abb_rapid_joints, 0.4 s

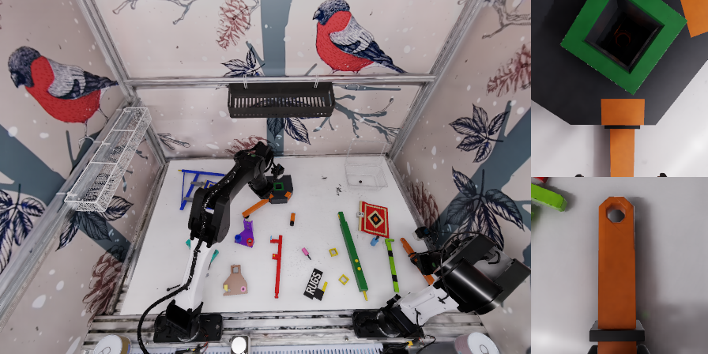R joints -57 90 39 -30 -25 -67, 198 -481 15, 44 11 -89, 20 -98 -2, 18. L joints -25 137 123 -64 6 27, 463 68 76, 16 -18 -97, -79 -61 -2, 35. Camera -126 65 876, 65 -1 -76, -2 -100 -1
T_ROB_R: MoveAbsJ [-57.2,89.5,38.8,-30.1,-25.3,-66.8], vmax, fine, tool0;
T_ROB_R: g_MoveTo 17.7;
T_ROB_L: MoveAbsJ [-25.0,136.5,123.3,-63.7,6.3,27.1], vmax, fine, tool0;
T_ROB_L: g_MoveTo 35.4;

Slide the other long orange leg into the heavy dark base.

T_ROB_R: MoveAbsJ [-56.9,89.5,39.1,-30.1,-24.4,-66.8], vmax, fine, tool0;
T_ROB_R: g_MoveTo 0.0;
T_ROB_L: g_MoveTo 36.2;
